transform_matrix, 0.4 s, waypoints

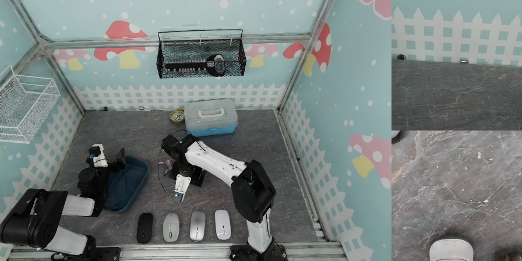R 250 -47 105, 0 0 -100, 33 95 1, 81. L 373 279 142, 100 -4 -5, -3 -100 7, 93. Camera -120 -81 888, 63 0 -78, -1 -100 -1
right matrix: -0.945 0.326 0.004 0.250 0.326 0.945 0.005 -0.047 -0.002 0.006 -1.000 0.105; gripper: 0.081
left matrix: 0.054 -0.034 0.998 0.373 0.071 -0.997 -0.038 0.279 0.996 0.073 -0.051 0.142; gripper: 0.093

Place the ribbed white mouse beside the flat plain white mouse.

right matrix: -0.878 0.479 -0.014 0.335 0.479 0.878 -0.013 -0.081 0.005 -0.018 -1.000 0.080; gripper: 0.082
left matrix: 0.054 -0.034 0.998 0.373 0.071 -0.997 -0.038 0.279 0.996 0.073 -0.051 0.143
